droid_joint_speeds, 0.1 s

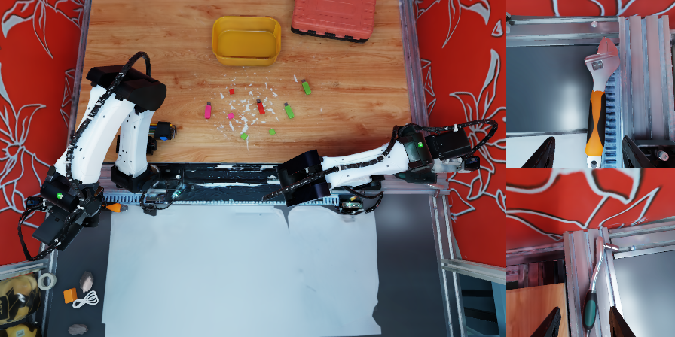R joints -76 31 24 -46 14 18, 11 -492 99, -8 -62 -78, -99 14 -1, 44. L joints 153 45 33 -62 24 60, -98 436 99, -2 48 -88, 100 -1 -3, 59. Camera -131 -15 843, 19 0 -98, 1 -100 0

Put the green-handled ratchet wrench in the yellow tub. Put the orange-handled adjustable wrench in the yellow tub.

[0.00, 0.00, 0.00, 0.00, 0.00, 0.00, 0.53, -0.03, -0.02, -0.01, 0.00, 0.00, 0.01, 0.38]
